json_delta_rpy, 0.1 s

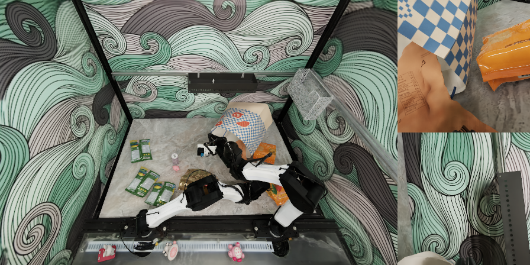R 381 -4 245, 88 46 -4, 10 -9 99, 3. L 303 -240 56, 96 -19 -22, -26 -92 -30, 6. Camera -153 60 887, 65 0 -76, 0 -100 0

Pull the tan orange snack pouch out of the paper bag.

{"right": {"position": {"x": -0.1, "y": 0.3, "z": 0.1}, "grip": 0.00}, "left": {"position": {"x": -0.4, "y": -0.3, "z": -2.0}, "rotation": {"roll": -0.8, "pitch": 0.8, "yaw": -0.1}, "grip": 0.05}}
